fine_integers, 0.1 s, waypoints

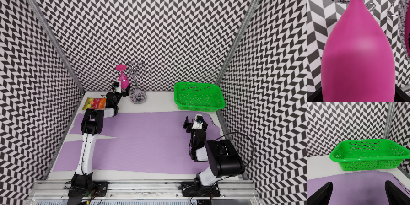R 368 -314 135, 99 -14 -8, -14 -99 -2, 90. L 679 181 150, 92 -33 20, -33 -94 -6, 82. Camera -114 -52 881, 64 0 -77, 0 -100 0
36772,-31413,13492,22401,-1789,20729,9040,67933,18121,15047,18158,-3716,22556,8190

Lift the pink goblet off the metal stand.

36774,-31413,13495,22400,-1789,20730,9040,68654,15370,14784,18136,-3889,22625,7020
